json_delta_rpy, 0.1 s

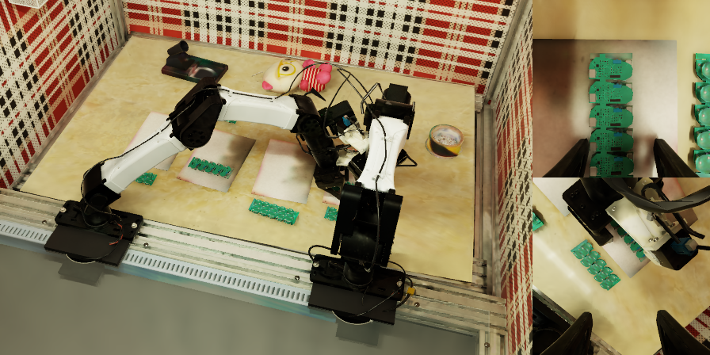R 174 -294 158, 30 9 -95, 77 -61 19, 58. L 255 -228 17, -2 -45 -89, -100 -1 3, 58. Camera -705 -290 1068, 66 18 -73, 26 -97 0

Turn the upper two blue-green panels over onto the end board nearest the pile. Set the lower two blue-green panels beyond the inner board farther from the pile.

{"left": {"position": {"x": -0.5, "y": -0.4, "z": 2.9}, "grip": 0.67}}
